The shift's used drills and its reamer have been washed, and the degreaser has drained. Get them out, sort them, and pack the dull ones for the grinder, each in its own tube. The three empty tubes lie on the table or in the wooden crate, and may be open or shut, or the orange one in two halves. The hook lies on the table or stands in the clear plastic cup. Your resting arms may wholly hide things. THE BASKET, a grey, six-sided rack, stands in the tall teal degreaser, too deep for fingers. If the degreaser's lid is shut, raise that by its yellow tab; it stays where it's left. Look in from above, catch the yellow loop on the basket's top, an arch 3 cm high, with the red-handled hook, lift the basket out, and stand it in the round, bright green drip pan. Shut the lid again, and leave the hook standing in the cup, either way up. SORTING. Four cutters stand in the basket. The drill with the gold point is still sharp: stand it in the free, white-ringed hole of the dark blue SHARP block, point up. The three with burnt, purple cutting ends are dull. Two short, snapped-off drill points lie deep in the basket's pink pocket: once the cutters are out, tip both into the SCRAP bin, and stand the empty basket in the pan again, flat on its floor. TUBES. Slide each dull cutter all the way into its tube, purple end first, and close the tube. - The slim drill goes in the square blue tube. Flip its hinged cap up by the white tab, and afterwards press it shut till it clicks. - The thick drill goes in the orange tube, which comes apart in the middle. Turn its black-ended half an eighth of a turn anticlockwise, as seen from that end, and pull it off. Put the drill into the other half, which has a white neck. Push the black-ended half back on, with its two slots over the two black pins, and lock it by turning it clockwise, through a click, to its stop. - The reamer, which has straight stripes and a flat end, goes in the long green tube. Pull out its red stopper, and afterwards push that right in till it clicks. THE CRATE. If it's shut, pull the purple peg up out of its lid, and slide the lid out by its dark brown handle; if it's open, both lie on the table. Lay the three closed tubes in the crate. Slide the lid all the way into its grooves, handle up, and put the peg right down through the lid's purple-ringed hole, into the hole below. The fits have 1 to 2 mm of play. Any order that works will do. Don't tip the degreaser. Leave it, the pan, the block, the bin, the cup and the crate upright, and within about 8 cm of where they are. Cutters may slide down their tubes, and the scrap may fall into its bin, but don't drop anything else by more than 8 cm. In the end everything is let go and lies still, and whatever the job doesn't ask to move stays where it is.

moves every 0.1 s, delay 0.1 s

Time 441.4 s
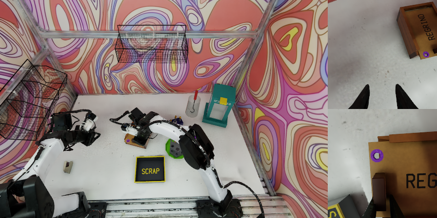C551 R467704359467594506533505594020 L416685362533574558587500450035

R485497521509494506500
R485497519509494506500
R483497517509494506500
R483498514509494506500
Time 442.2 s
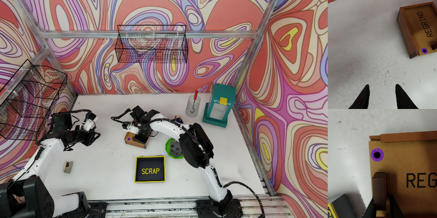C551 R468704361467594507532505595020 L416685362533574558587500450035

R482497512508496506500
R483497512507497506500
R482497512507497506500
R483497512507497507500
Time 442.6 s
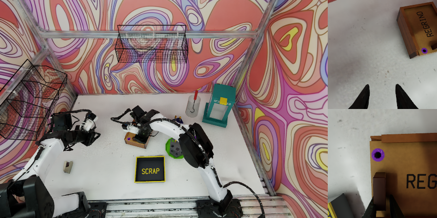C551 R468704362467594506530504595020 L416685362533574558587500450035

R483497512507497507500
R482497512507498507500
R482497512507498507500
R483497512507498507500
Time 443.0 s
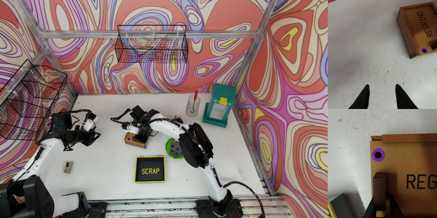C551 R468704362467594506530504595020 L416685362533574558587500450035

R483497512507498507500
R483497512507498507500
R500500500500500500500
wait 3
R499492501501500501512
R500485500501500501512
R504472501501502501507
R506460502501504502500
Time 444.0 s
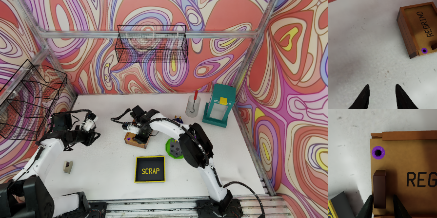C551 R472704362472596505532504595031 L416685362533574558587500450035

R511450503502511504500
R514442504503517507500
R520436504504523508500
R522429505506526509500
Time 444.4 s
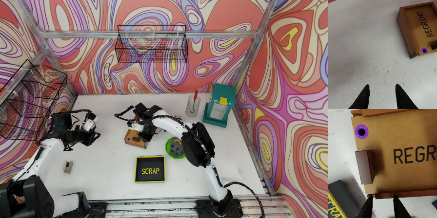C551 R480699363479598506545504589031 L416685362533574558587500450035

R522428505507527510500
R523432504507527509500
R524437502506528509500
R526439502506528508500
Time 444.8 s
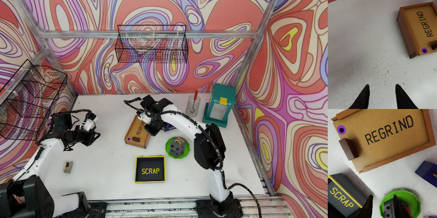C551 R490687365483597515568501573031 L416685362533574558587500450035

R526437503506529509500
R526435504507529509500
R525435505509529510500
R525437504509528509500
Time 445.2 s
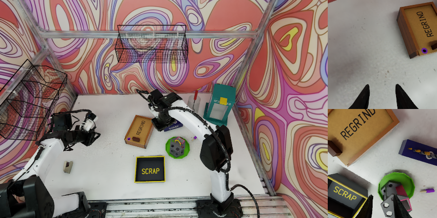C551 R503677367491598519588499547031 L416685362533574558587500450035

R526447503509528509500
R526456504509528509500
R527470503509528508500
R527480503509528508500
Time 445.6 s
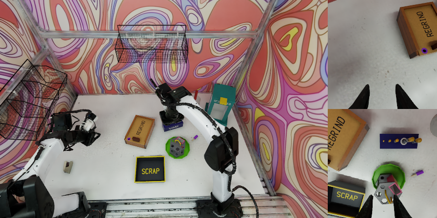C551 R515672368499598521598497520031 L416685362533574558587500450035

R525493504510527507500
R522500508511527508500
R511495511513521509500
R509495515515520510500
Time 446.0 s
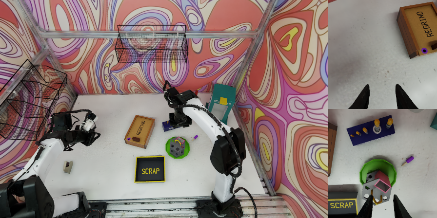C551 R526681367508598518600492495031 L416685362533574558587500450035

R508496517516519510500
R507496516516518509500
R509498518516519508500
R509501519516520508500
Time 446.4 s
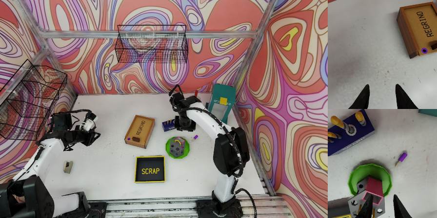C551 R532689367513598517597491478031 L416685362533574558587500450035

R508498518516518508500
R510500519516519508500
R510501521516519507500
R508500521516517507500
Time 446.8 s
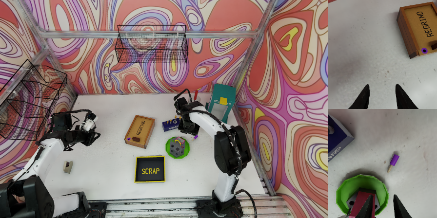C551 R540698368517597516591491459031 L416685362533574558587500450035

R510503521515519506500
R509506522515518505500
R509508521514518505500
R502502519512512505500
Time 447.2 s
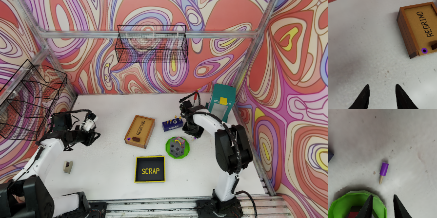C551 R548706369521597515580492441031 L416685362533574558587500450035

R500499519512510505500
R498497520512509504500
R499498518512508504500
R499498517511508504500
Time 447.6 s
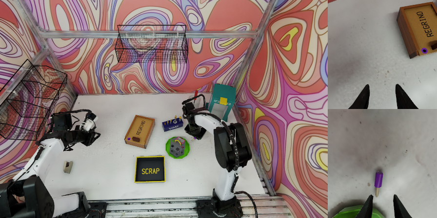C551 R550710370523596515575493434031 L416685362533574558587500450035

R498496516511506504500
R496493517511505504500
R496493517510505503500
R496493516510505503500
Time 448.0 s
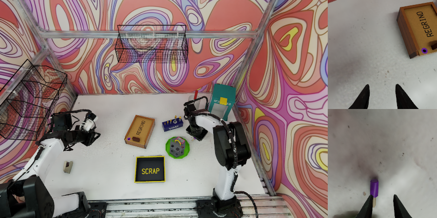C551 R552712371523596515571493430031 L416685362533574558587500450035

R496494516510505503500
R495491516510503503500
R493489516510502504500
R492487515510501504500
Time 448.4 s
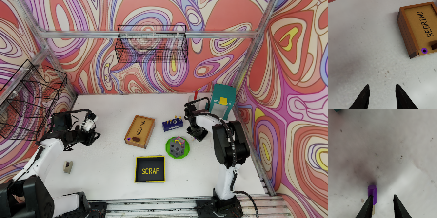C551 R554714371524596514568493427031 L416685362533574558587500450035

R491487514510500503500
R491487514510500503500
R491486514509499503500
R491486512509499503500
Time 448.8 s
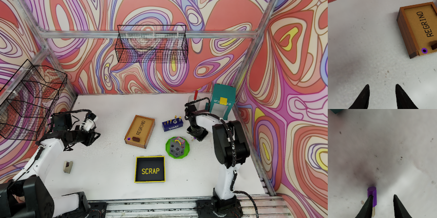C551 R554714372524596515567495426031 L416685362533574558587500450035

R492487510507499503500
R495488507506500502500
R496491504503499502500
R496496501
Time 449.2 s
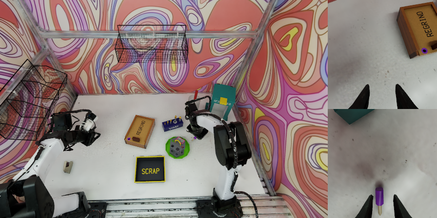C551 R553711375523595521567501426031 L416685362533574558587500450035

R497499500
R497500499
R498500499
hold
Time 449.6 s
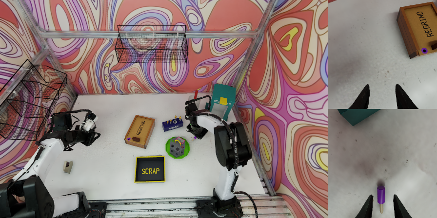C551 R552711375522595522567501426031 L416685362533574558587500450035

hold
hold
hold
hold
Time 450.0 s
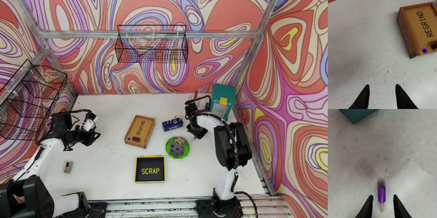C551 R552711375521595521567501426031 L416685362533574558587500450035

R497505499
R494509497500499499500
R492512495
R494513494499499499500
R499514495
R502515498
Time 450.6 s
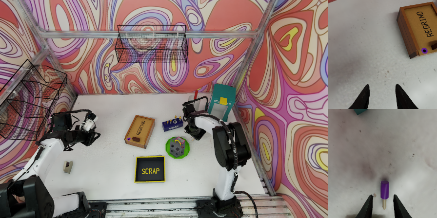C551 R549712374521595522570502428031 L416685362533574558587500450035

R503517498
R503519497
R503521496
R503520496498501498500
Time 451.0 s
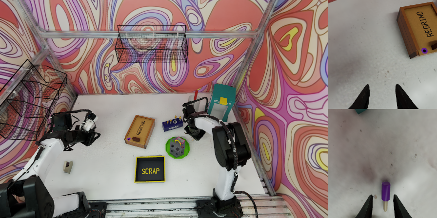C551 R549713374520595524570503428031 L416685362533574558587500450035

R503518496497501498500
R503515496497501498500
R503514496497501498500
R503513497498501498500
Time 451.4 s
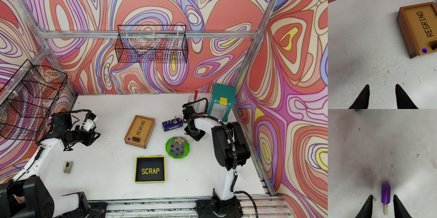C551 R549714374520595523570503428031 L416685362533574558587500450035

R503513496498501498500
R503512496498501498469
R503507497498501498469
R502502500500501499487
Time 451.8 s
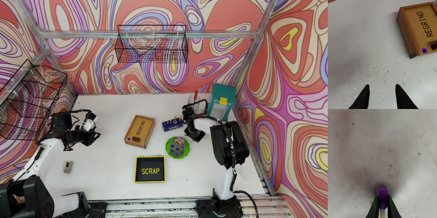C551 R549717373521595522570501428013 L416685362533574558587500450035

R502502500500501499488
R502502500500501500488
R502502500
R501502500
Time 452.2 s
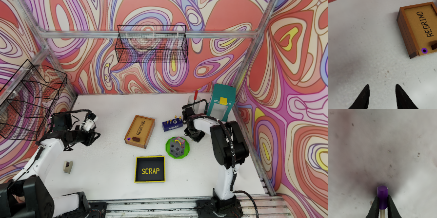C551 R550717373522595521569500428013 L416685362533574558587500450035

R501502500
R501502500
R501502500
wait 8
R503480497499499500490
R505458494499498500490
R504448483500491500490
R503440474502484500490
R501441464503477501490
R499451455500473500490
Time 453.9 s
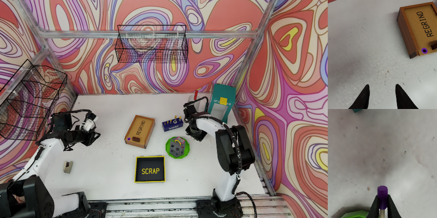C551 R551703366520595526577501437013 L416685362533574558587500450035

R495462453498470500490
R490466454498468501490
R490475467498475501490
R486476469499475502490
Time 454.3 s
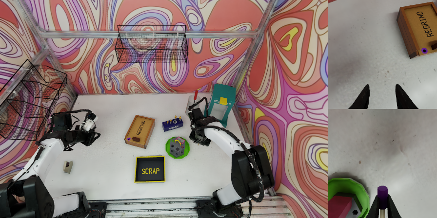C551 R551696355515595528590499455013 L416685362533574558587500450035

R482478468499474502490
R474479462499470502490
R470477462500469503490
R465481465500469502490
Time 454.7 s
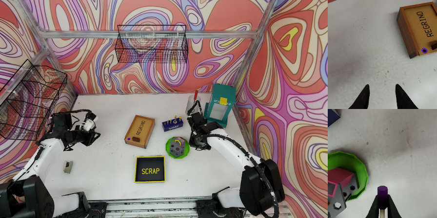C551 R545692347508595530598498479013 L416685362533574558587500450035

R463485467499469502490
R461488468499470502490
R461489469499470503490
R460488471500471503490
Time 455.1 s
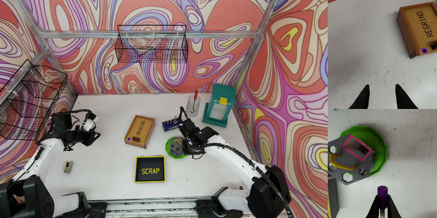C551 R533690338500595530600497509013 L416685362533574558587500450035

R459488472500471504490
R458488476500471504490
R457488480500471504490
R453488486500471504490
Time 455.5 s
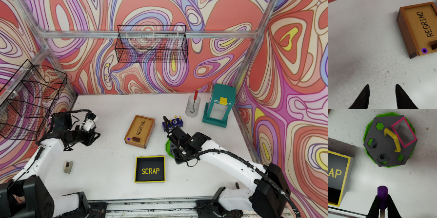C551 R520692330493596526591496540013 L416685362533574558587500450035

R449486491501470506490
R446485496502470507490
R445485499502469508490
R458484499502477508490
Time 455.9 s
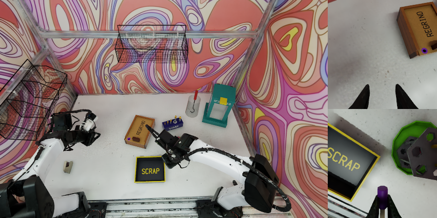C551 R508693329487597522579496561013 L416685362533574558587500450035

R457485501501477508490
R455485502501475507490
R459485502501479507490
R456486502501477508490
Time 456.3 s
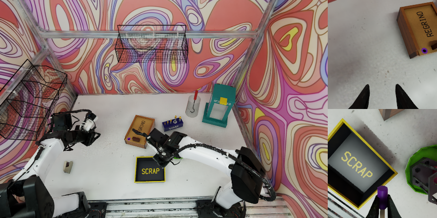C551 R497694331483597519566497575013 L416685362533574558587500450035

R454485501501475508490
R459484501501478508490
R455485501501476508490
R454485500500474507490
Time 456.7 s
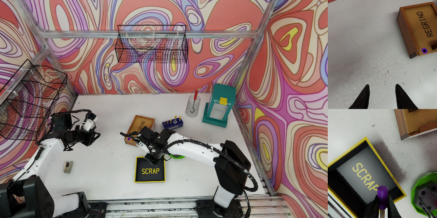C551 R486696333479597515550497587013 L416685362533574558587500450035

R459483500500478507490
R458485498499476506490
R458486496499474506490
R463485496499477506490
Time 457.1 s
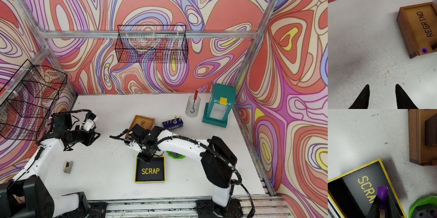C551 R475697336476596511534498594013 L416685362533574558587500450035

R461486495499475505490
R460486494498474504490
R464484495498477505490
R463487493498476505490
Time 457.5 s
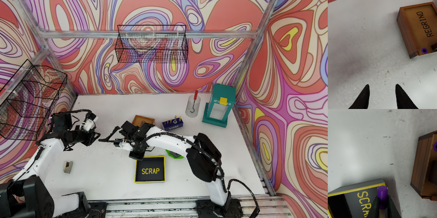C551 R463698338473596507515497599013 L416685362533574558587500450035

R464488491497474503490
R467486492497478504490
R470496490497477504490
R476506488496477502490
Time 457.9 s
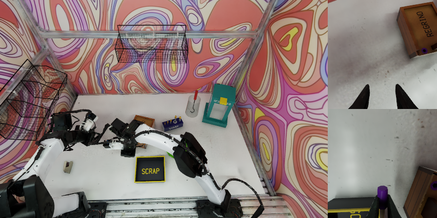C551 R453701340472596501495497600013 L416685362533574558587500450035

R478504490496480503490
R480510490497482504490
R485510488497485504490
R484508489497486505490
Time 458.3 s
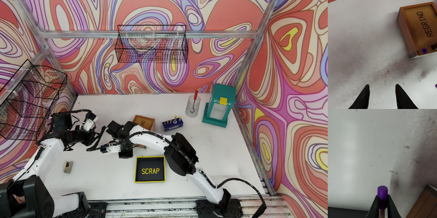C551 R449710340475597496482499598013 L416685362533574558587500450035

R483508491497487506490
R483503492497489506490
R484497493498491507490
R485491493498493508490
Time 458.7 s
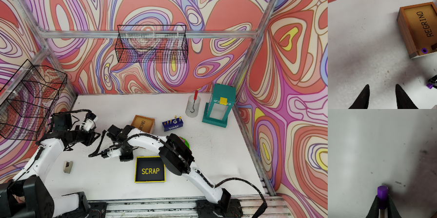C551 R448717340477597493476501597013 L416685362533574558587500450035

R486490493498495508490
R488494491497495507490
R491497490497495505490
R493499489496495504490
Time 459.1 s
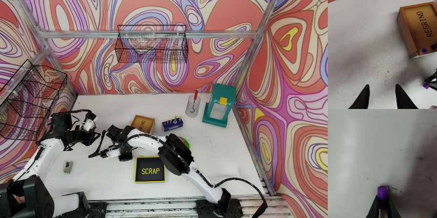C551 R446717341473596495474498597013 L416685362533574558587500450035

R494501489496496504490
R495501489496496503490
R496501489496496502490
R498501489496496502490
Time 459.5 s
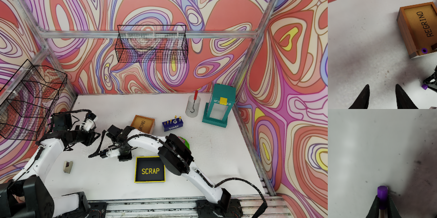C551 R445717341471596495474497596013 L416685362533574558587500450035

R498501489496496501490
R498501489496496501490
R498501489496496501490
R498501489496496501490
R499501489496497501490
R499501490496497501490
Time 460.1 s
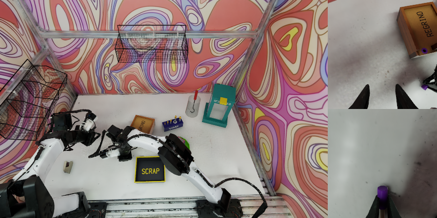C551 R444717340470595494472497596013 L416685362533574558587500450035

R500501491497498500490
R500501492497499500490
R501501492
R501501493
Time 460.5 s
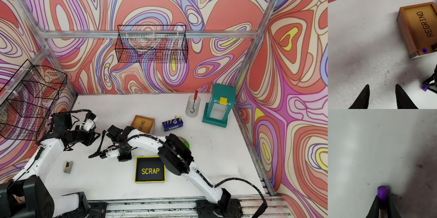C551 R444717340469595493471498596013 L416685362533574558587500450035

R502501494
R502501494
R502501494
R502501494
R502501494
R502501494
R502501494
R502501494
R502501494
R502501494
R501500497499500499520
R499500500500500500520
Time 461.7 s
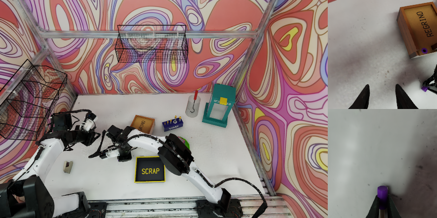C551 R444717340469595492471498596015 L416685362533574558587500450035

R499499501500500500517
R500498503
R501484503
R502469504
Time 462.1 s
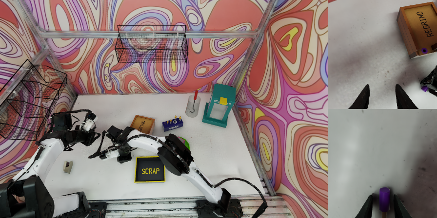C551 R444718339469595491471499596031 L416685362533574558587500450035

R510458504503505499540
R515448507506508500540
R525444508509515501539
R532435510513520502519
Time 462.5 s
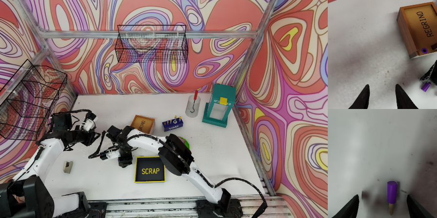C551 R449715336475596489473504596079 L416685362533574558587500450035

R524437514514519504510
R521439518517521506500
R523445519517523507500
R523454517515521505500
